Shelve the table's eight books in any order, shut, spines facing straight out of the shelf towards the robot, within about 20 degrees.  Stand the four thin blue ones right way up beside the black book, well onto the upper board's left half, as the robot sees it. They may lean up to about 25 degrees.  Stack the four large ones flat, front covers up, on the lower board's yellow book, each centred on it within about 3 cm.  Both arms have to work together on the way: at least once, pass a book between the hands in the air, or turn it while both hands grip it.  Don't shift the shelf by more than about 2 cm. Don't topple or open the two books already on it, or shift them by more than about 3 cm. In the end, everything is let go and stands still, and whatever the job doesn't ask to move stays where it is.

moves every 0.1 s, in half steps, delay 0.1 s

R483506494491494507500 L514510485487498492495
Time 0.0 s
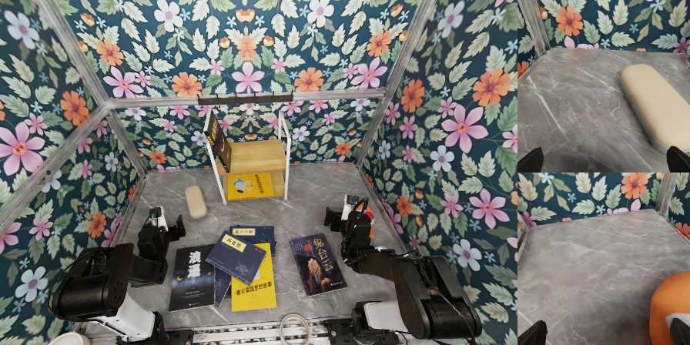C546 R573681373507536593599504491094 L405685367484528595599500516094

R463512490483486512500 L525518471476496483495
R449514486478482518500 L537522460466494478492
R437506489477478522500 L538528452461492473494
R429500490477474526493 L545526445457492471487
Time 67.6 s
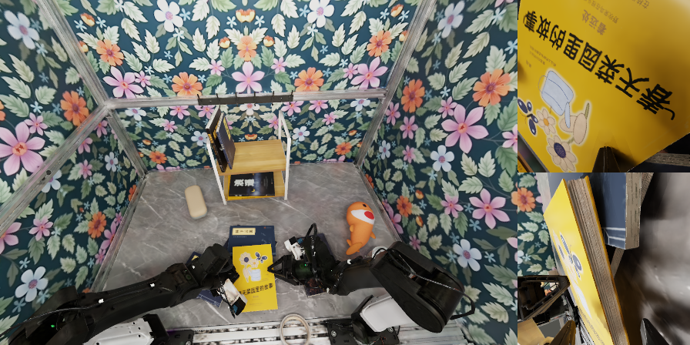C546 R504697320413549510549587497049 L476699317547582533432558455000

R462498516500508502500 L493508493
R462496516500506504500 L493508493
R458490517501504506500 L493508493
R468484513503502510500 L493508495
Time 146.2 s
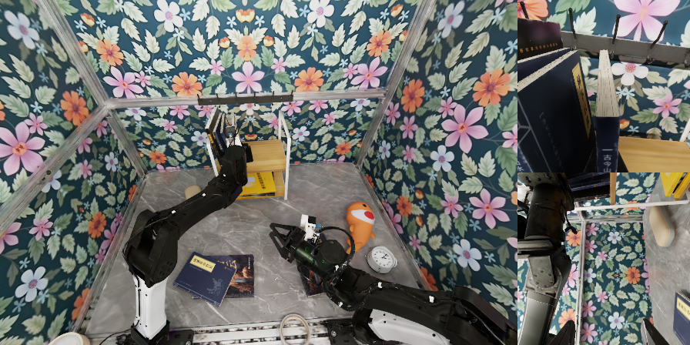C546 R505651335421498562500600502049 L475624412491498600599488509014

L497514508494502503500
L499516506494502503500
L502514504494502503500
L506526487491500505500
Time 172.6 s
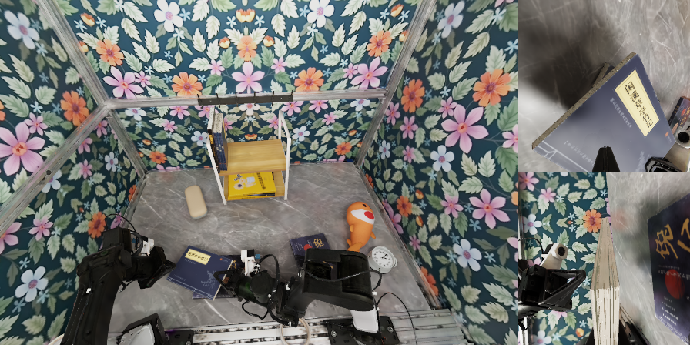C546 R459682313408515537514599495008 L427680318545582535565443551000

R500496496
hold
R498496498
R498496498
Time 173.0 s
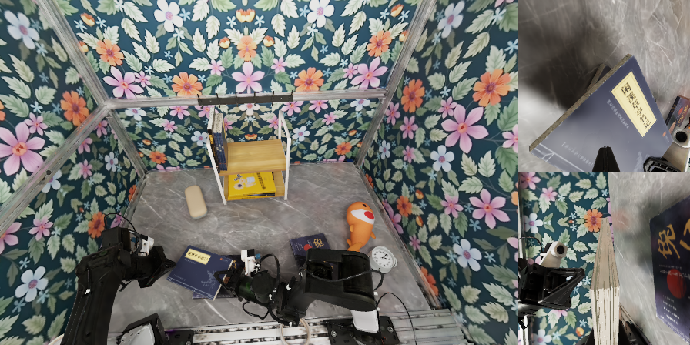C546 R459682312408515537514599496008 L427679318545581537565442549000

R498496500
R500496500
R500496502
R500496500
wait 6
R512494517500504500492 L511488507503498492514
R524488533500506498492 L524474517508498485507
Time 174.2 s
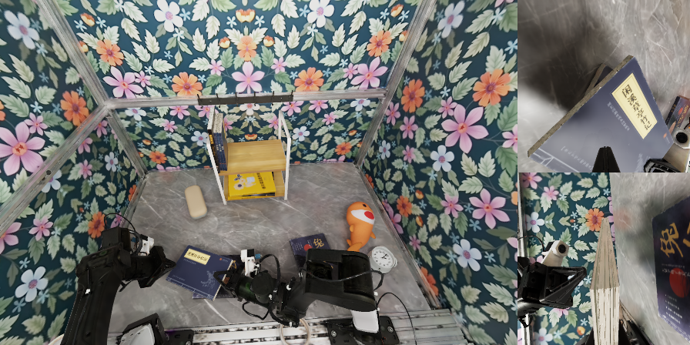C546 R459681312408514537513599496008 L427678318545581537565442549001

R535484548500510498492 L534460524513496477506
R540488557500512496492 L539448533517494474500
R547488562501514494492 L542444539521492470509
R552488558499514492492 L543442543526492467507
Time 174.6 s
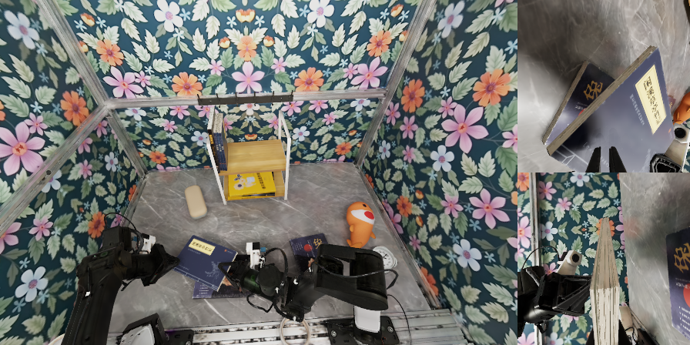C546 R464675318409509541509600497008 L431675320551576541558435548009

R543494547499510492492 L536450538523492472500
R541488547499510494492 L534454538521492472508
R542492551499510492492 L536454540523494470508
R543500547497510490492 L532456540523494472500
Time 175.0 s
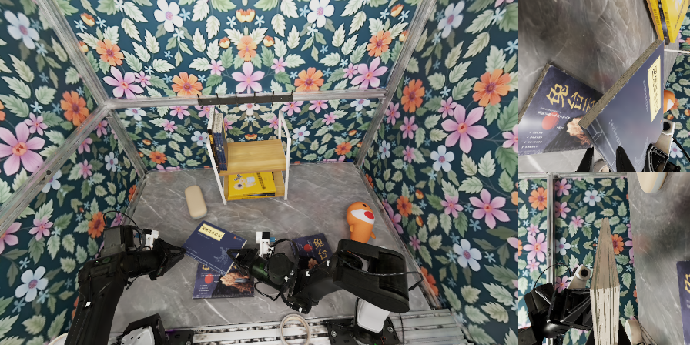C546 R471668326412506547506600498008 L436669325558564550547423543019

R546494552497512492492 L533450544527494473507
R546492552497512492492 L535442548529494473507
R541498547497510492492 L531444546529494475500
R540492553497512494492 L527444547531492475508
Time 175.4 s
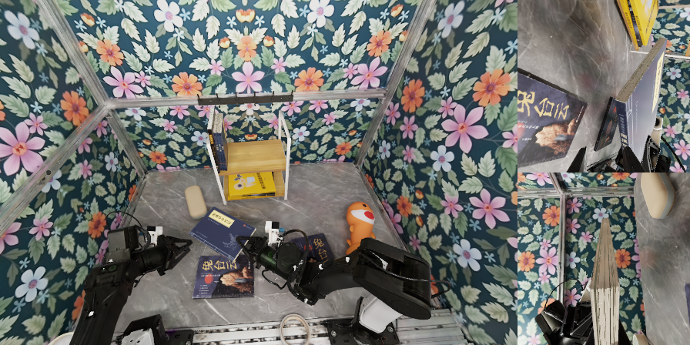C546 R479661334416503553503600500008 L441665329563552557537415537028

R536486552496512496492 L525444549533488476508
R536480554498512496492 L525442549535488478505
R540470555500514500492 L525434549539486476508
R542462555502516502492 L524428553543484473508
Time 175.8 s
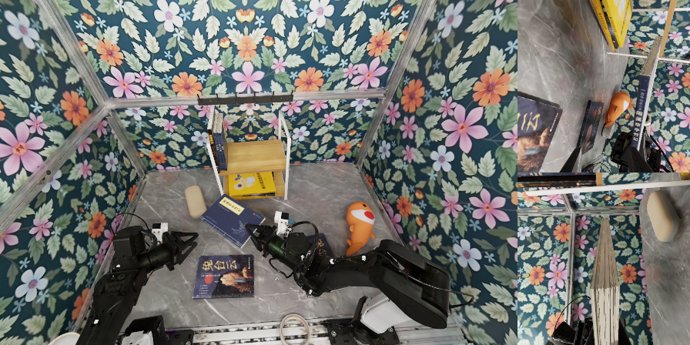C546 R486656342420501560502600501008 L446662333567539563525408530037

R535466548502516502492 L519432548541486474500
R518478534500510500492 L523432549544484471508
R504492521 L526428551546484469507
R498502516 L532426552548486469509
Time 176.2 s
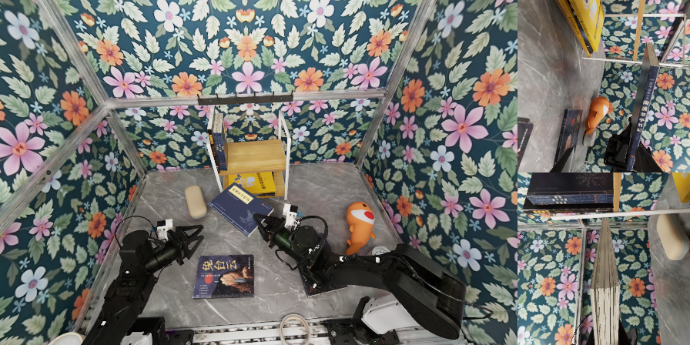C546 R492650347424497565499600504008 L451659337568523569513403518048

R498502516 L526420551546486471506
R498500516 L517408546547484473500
R498500516 L512416536540488480500
R496498514 L509428527534490486500
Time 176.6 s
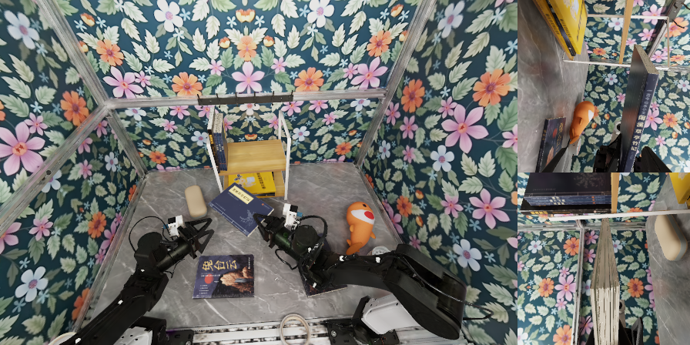C546 R492651348424498565500600503008 L457659344568510572503401511055

R497502508 L505446523525492491500
R498506504 L508458519521494492500
R498508502 L508460517519496494500
R500506502 L508462517517498494500
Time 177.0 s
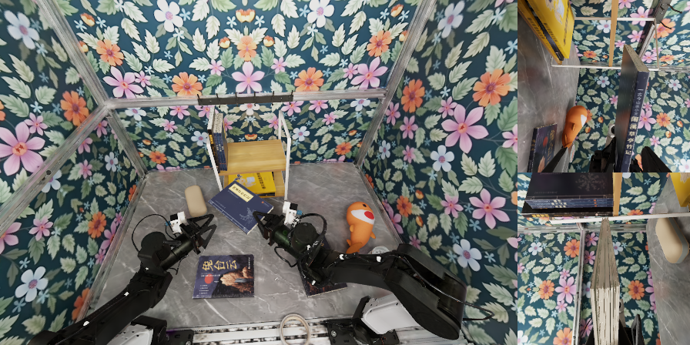C546 R491650349425498566500600503008 L459658346568506573501400507055

R500504502 L508462517517498496500
L506458515517498496500
L507452513519496494500
L503448510521496494500
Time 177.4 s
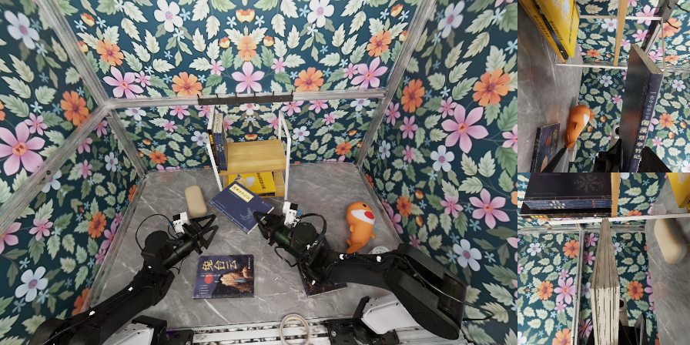C546 R492650349425499566500600502008 L460660347568507573502400509055

L503448512521496494500
L501450512519496494500
L501450512519496494500
L501452510517496494500
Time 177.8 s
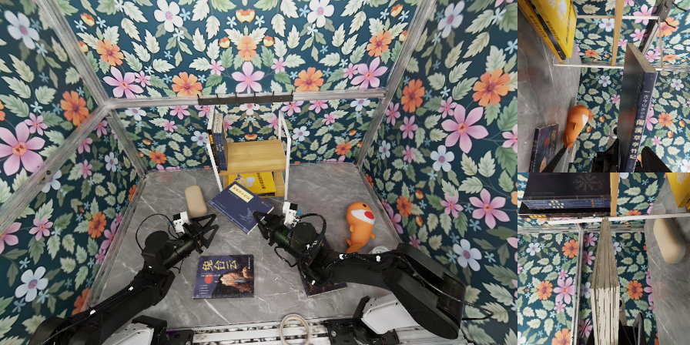C546 R491651349425499566501600502008 L460659347568506573501400507055

L501460508515498496500
L500476504508498497500
L500490502
hold
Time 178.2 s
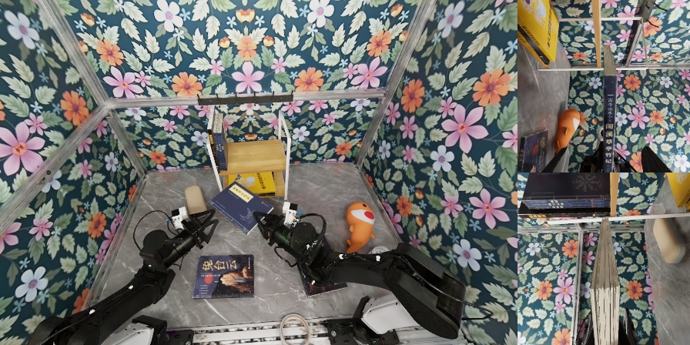C546 R491651349425499566501600502008 L460653348568499574499400500055

hold
hold
L512484517506498501500
L522464535510496499500
L531466544510496499500
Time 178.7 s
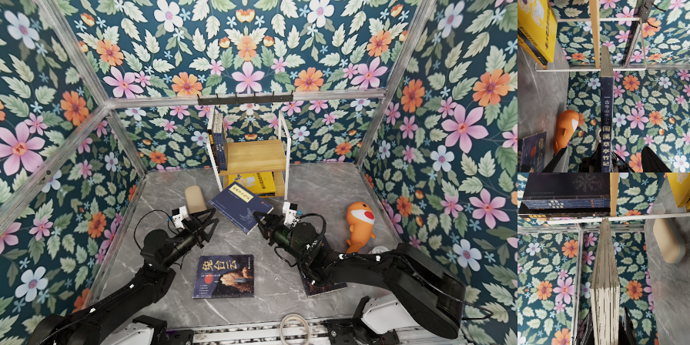C546 R491651349425499566501600502008 L461652350568498574499400499055

L531476544508496499500
L530504540502496502500
L528520535496498504500
L518518522498498504480
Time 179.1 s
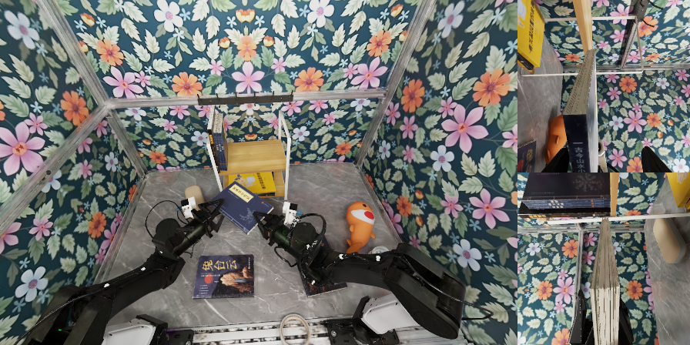C546 R491651349425499566501600502008 L468650356568497574498400498055

L507510511500498502480
L502502502502498502471
L500500500502498502481
L500502500502500502472
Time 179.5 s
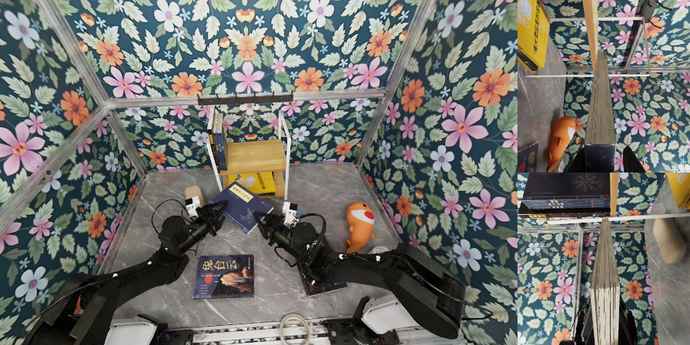C546 R491651349425499566501600502008 L470652358567499574498400499023

L500502500502500502482
R500504500 L500500500502500502492
R500504500 L498500500500500500492
R500512498498500498514 L498500500500500498492
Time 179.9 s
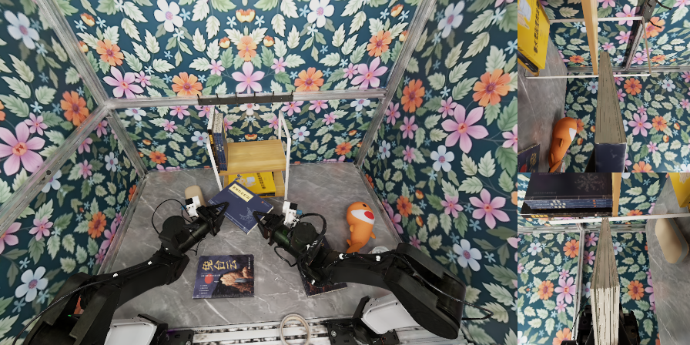C546 R491650349425498566500600502008 L470652358567499574500400498008

R502520498496500496514
R507534495493500491530
R511550489489500487519 L500498500
R527566475486500484520 L500500500
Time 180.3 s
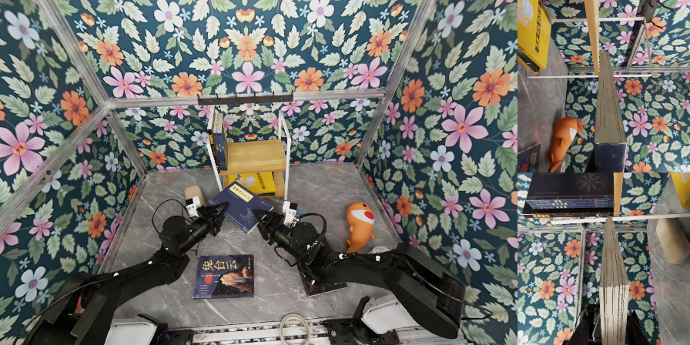C546 R491650349425498566500600503034 L470652359567499574499400499008

R543580461482500480511 L502504500500500500492
R559578444482500480506
R561560441486500482500
R550550453488502485500
